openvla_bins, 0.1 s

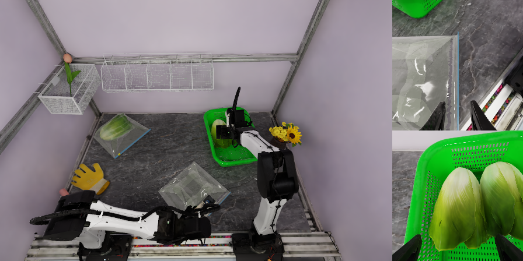R 154 4 981, -18 -4 98, 98 -3 18, 91. L 35 333 741, 50 7 86, 70 55 -45, 31. Camera 894, -1 -63 -77

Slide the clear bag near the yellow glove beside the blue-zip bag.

128 128 127 128 128 128 255 128 128 128 128 128 128 87
